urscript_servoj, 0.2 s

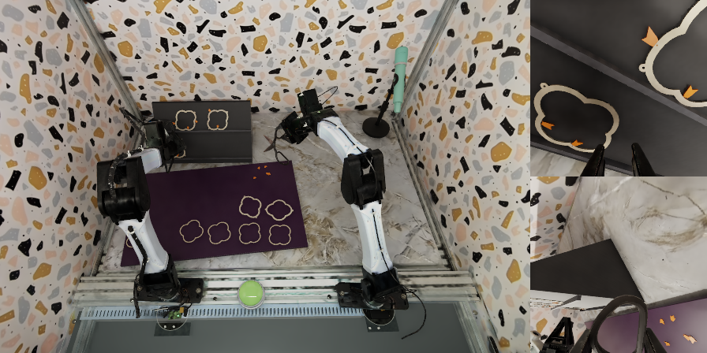R joints 21 137 124 -38 -25 67, 541 -32 142, 40 59 -71, -46 -54 -71, 39. L joints 10 111 69 0 8 -27, 510 364 102, 76 -2 -65, 34 -84 43, 19. Camera -199 -11 928, 56 4 -82, 3 -100 -2
servoj([0.3647, 2.3927, 2.1578, -0.6717, -0.4405, 1.1775]) # right
rq_move(147) # right
servoj([0.1686, 1.9392, 1.1998, 0.0026, 0.1373, -0.4707]) # left
rq_move(201) # left

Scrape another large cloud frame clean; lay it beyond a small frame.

rq_move(255) # right
servoj([0.1548, 1.9590, 1.1760, 0.1220, 0.0969, -0.5393]) # left
